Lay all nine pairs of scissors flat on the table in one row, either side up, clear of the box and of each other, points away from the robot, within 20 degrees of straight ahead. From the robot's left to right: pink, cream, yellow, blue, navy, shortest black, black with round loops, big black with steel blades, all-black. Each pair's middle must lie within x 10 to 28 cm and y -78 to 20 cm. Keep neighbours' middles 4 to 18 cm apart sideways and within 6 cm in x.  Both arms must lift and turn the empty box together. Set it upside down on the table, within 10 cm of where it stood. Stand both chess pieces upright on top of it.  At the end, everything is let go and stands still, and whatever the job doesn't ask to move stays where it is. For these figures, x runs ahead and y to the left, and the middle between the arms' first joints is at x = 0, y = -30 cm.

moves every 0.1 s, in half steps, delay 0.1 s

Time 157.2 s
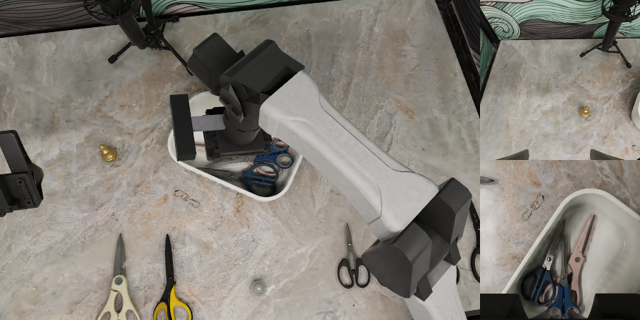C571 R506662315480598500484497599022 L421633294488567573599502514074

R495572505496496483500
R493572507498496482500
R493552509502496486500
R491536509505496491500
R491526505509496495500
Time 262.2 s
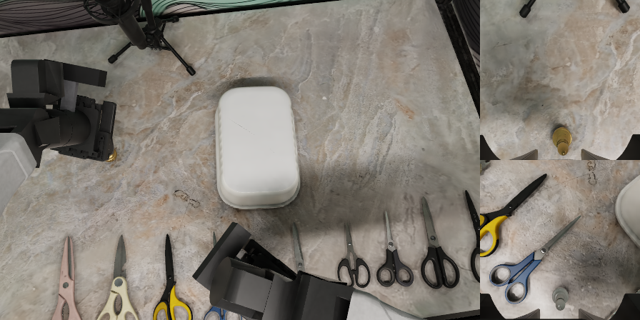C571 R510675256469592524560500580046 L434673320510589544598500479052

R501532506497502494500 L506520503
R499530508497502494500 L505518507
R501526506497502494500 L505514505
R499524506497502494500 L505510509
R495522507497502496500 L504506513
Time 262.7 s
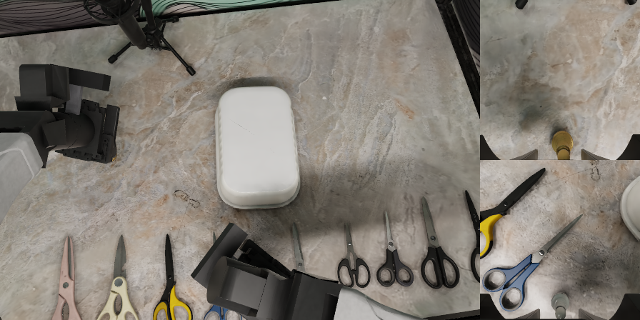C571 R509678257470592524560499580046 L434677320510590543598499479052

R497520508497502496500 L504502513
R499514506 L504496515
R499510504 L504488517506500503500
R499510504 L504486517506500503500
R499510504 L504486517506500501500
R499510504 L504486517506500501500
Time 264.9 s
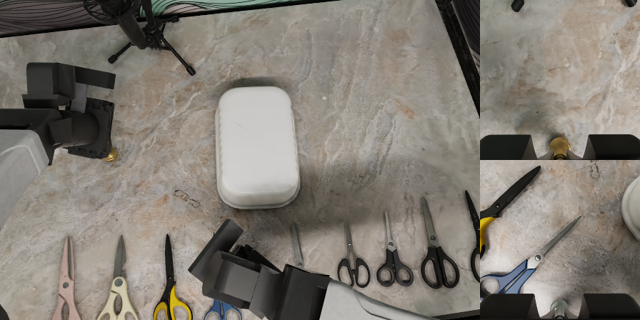C571 R508680258472593523561499579010 L436678322510590543598499479013

R501502496500500498491 L500498500500500500487
R500502498500500500491 L500498500500500500487
R500484498 L500480500
R500466498 L502462502
R505438505500506500491 L514440504
R509416511501510504491 L526424505504502501490
R519410521503520508491 L544422500506504501490
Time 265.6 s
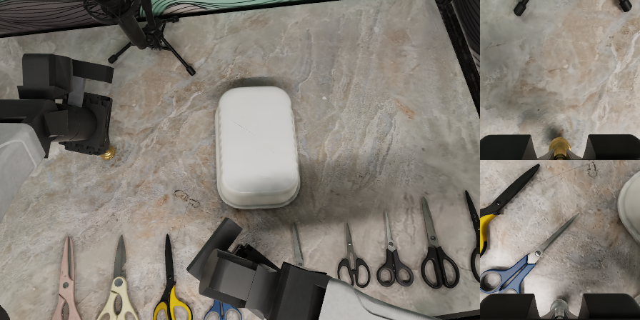C571 R510676258476595522561497579010 L437673322510591541598499479013

R531410528505530511491 L555422497506506501490
R540422534505542509491 L560424492506506499490
R542434534505548507491 L562424492508504499490
R540444536507554507491 L564432490508504499490
R538448535507556507491 L568438489508504499490
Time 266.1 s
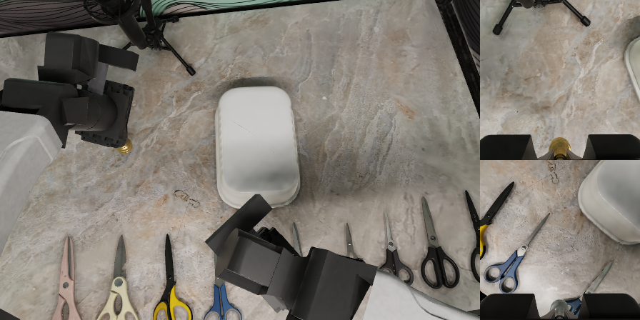C571 R516662261479595525576499566010 L449662321511591540596500473013

R525462525507542505491 L572452487506506499490
R512472520507526505491 L575462486504506499490
R506482513507514505491 L574472488504506499490
R509486511506510503491 L574482488504504499490
R511486510506508503491 L575492486502504500490
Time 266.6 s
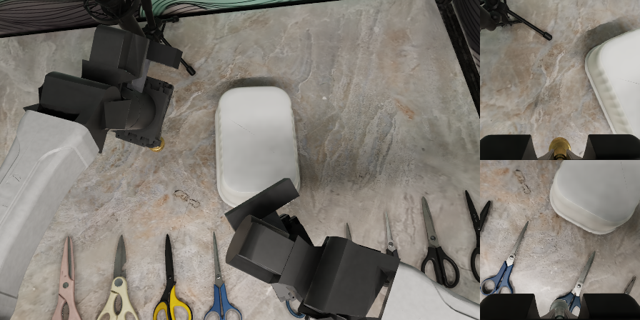C571 R519658264484594530586499550010 L466655319515590542594500467013

R511486510506506503491 L575500486500504500490
R509488507506504503491 L576504488498506502490
R507492505 L574514490496506501490
R506498503 L574522490494506503490
R504502501 L574522488494504503490
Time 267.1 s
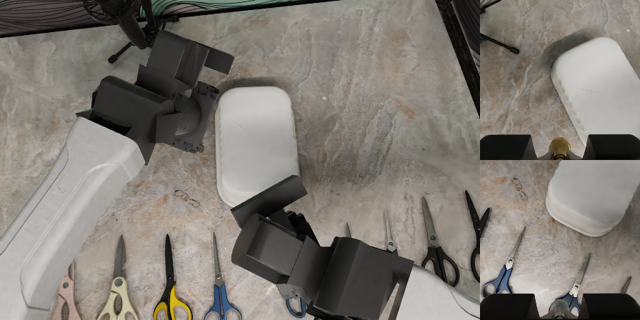C571 R520656265483593533588499548010 L483652316518588543592501460013

L574518490496504503490
L570516491496504501490
L547516494
L535526497496500501490
L527534495496500503490
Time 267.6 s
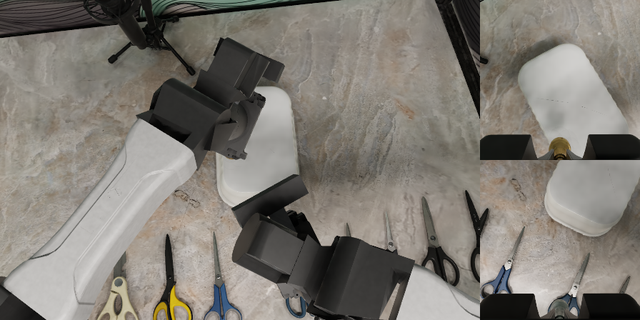C571 R520656265483593533588499548010 L498652314520588542590500456013

L527536495496502503490
L527536497
L520528501
L512526504
L507526505
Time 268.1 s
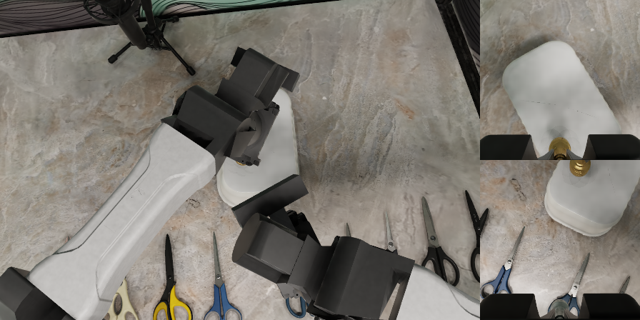C571 R520656265483593533588499548010 L503656313520589541589500455013

L508532503
L506540499
L505546495493500505490
L499548492491500507490
L495548491491500507490
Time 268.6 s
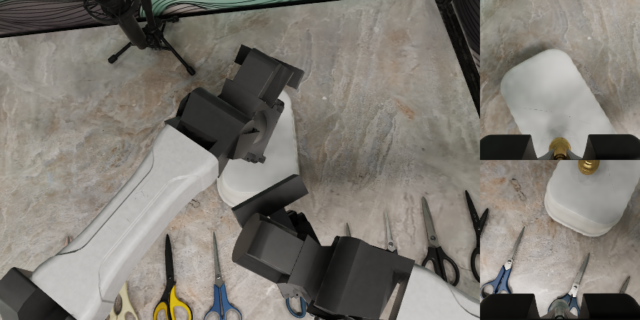C571 R520656265483593533588499548010 L505656314522587543589500455013

L495544491491500507490
L495542491491500507490
L495540491491500505490
L495540491491500505490
L495534491493500505490
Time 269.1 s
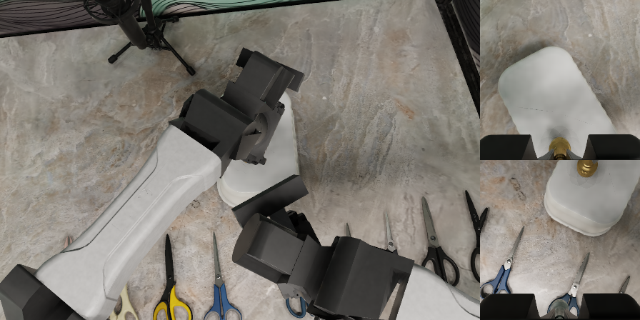C571 R520657265483593533588499548010 L505658314521588542589500455013

L497522496
L500506498
L500500500
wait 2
L500500500500500500534
L498500500500500500534
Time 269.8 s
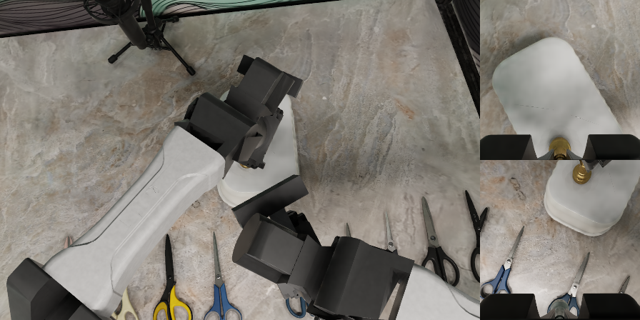C571 R520657265483593533588499548010 L505661313519590540589501455015

L498500500500500500529
L500498500500500500507
L500496502
L502494502
L502494502
